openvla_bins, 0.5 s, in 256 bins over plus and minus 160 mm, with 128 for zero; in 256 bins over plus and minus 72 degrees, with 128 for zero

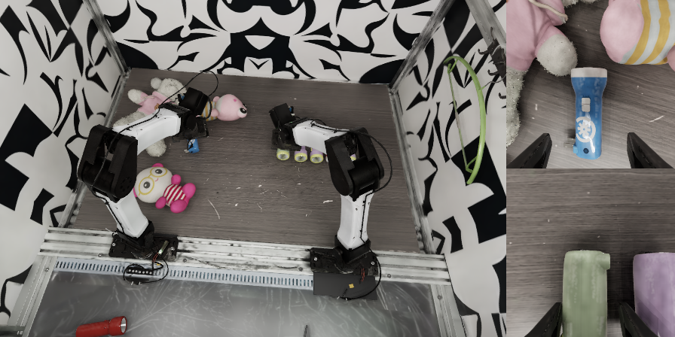R 117 -95 1070, 4 3 100, 100 7 -4, 50. L -218 -126 1013, -14 2 99, 97 -19 15, 66. Camera 918, 2 -47 -88

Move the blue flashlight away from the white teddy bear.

156 155 78 128 102 80 191 124 134 160 128 128 128 192
